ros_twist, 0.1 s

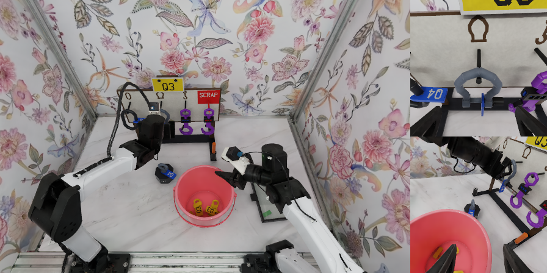R 250 -117 272, 45 82 -35, 89 -43 15, 55. L 463 126 259, 94 5 -34, 5 -100 -2, 89. Camera -130 -55 880, 64 0 -77, 0 -100 1

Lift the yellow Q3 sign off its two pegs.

right_twist: {linear: {x: -0.031, y: 0.034, z: 0.020}, angular: {x: -0.04, y: -0.63, z: 0.30}}
right_gripper: {position: 0.055}
left_twist: {linear: {x: 0.000, y: 0.000, z: 0.000}, angular: {x: 0.00, y: 0.00, z: 0.00}}
left_gripper: {position: 0.089}
